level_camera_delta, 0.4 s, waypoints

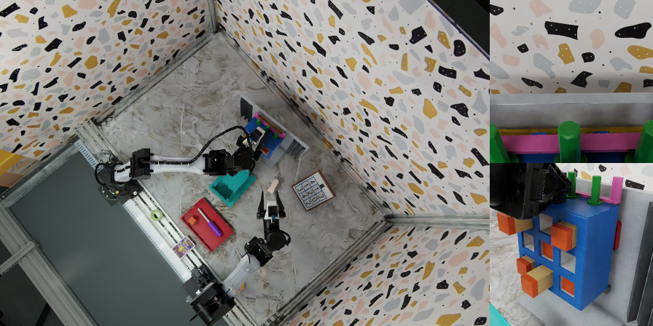R 94 1273 83, -4 9 100, 100 0 4, 47. L 67 1250 308, 61 27 74, 77 -1 -64, 22. Camera 1508, 0 99 16, 100 0 0

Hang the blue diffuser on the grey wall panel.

R500500500499500500501 L502522500500501501478
